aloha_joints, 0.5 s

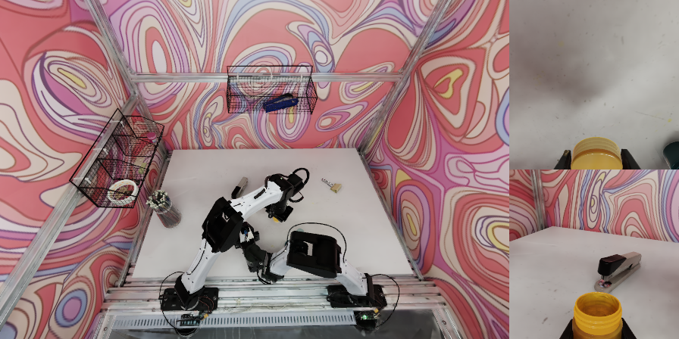R joints 75 131 55 73 54 0, 258 125 85, 94 34 -2, 34 -94 3, 32. L joints -50 128 112 -72 -1 -10, 288 -32 63, 2 -2 -100, -63 -78 0, 34. Camera -124 67 892, 64 -1 -77, -1 -100 0
[-0.870, 2.238, 1.955, -1.257, -0.015, -0.176, 0.37, 1.310, 2.282, 0.965, 1.276, 0.947, 0.004, 0.35]

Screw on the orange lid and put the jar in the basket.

[-0.719, 2.093, 2.094, -1.601, 0.064, -1.056, 0.24, 1.310, 2.282, 0.965, 1.276, 0.947, 0.004, 0.00]
